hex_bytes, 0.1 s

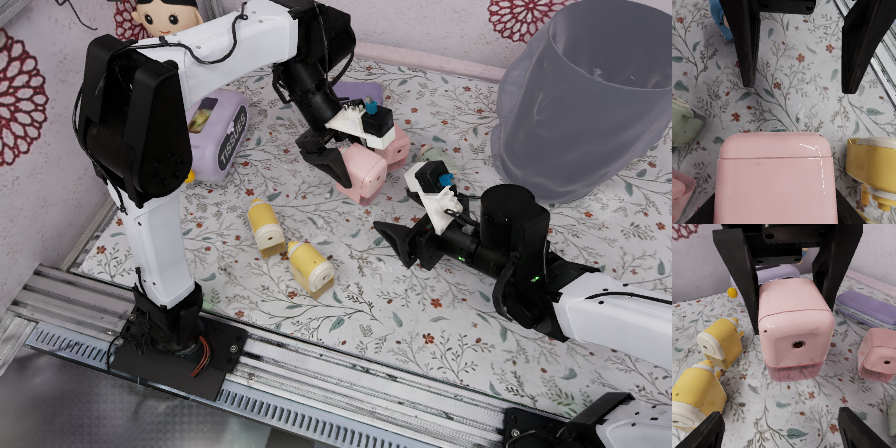R 84 540 356, -69 32 64, 68 0 73, 76. L 22 524 428, 48 79 -38, -63 0 -78, 55. Camera 695, -2 85 53, 100 2 0

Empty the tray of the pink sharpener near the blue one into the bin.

8008008008008008002998027FB7FE800800800AA0
